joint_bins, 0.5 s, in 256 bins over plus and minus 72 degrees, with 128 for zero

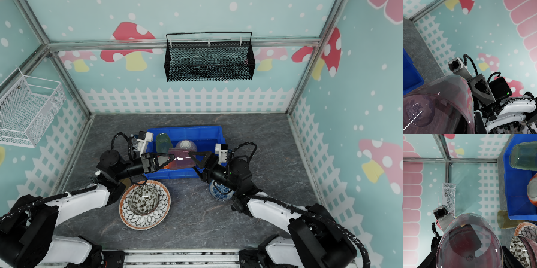R joints 31 74 26 47 -25 88, 287 -42 234, 54 84 -2, 1 -3 -100, 63. L joints -25 80 32 56 50 -65, 276 33 266, 26 -96 8, -51 -7 86, 4. Camera -127 -69 884, 64 0 -77, -1 -100 0

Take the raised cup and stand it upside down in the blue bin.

128 128 128 128 128 128 59 128 128 128 128 128 128 75
